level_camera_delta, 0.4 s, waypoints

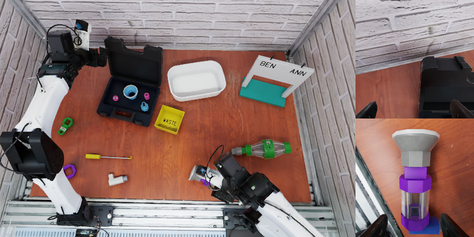R 154 825 51, -22 97 9, 40 0 92, 62. L -310 696 535, 19 58 79, 97 0 -23, 88. Camera 911, 1 94 34, 100 -1 0

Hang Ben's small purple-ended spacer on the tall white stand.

R494545504499502499501 L500500500500500500501
